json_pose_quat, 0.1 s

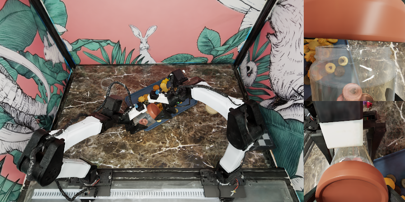R 267 1 170, -19 76 -63, 98 18 -7, 83. L 248 63 118, 22 -80 -57, -96 -28 3, 82. Camera -139 8 871, 55 1 -83, 0 -100 -2
{"right": {"position": [0.267, 0.001, 0.170], "rotation": [0.350, -0.587, -0.685, -0.251], "gripper": 0.083}, "left": {"position": [0.248, 0.063, 0.118], "rotation": [0.290, 0.713, -0.525, 0.364], "gripper": 0.082}}

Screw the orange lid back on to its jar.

{"right": {"position": [0.265, 0.009, 0.158], "rotation": [0.359, -0.579, -0.690, -0.244], "gripper": 0.042}, "left": {"position": [0.249, 0.059, 0.127], "rotation": [0.296, 0.699, -0.530, 0.377], "gripper": 0.041}}
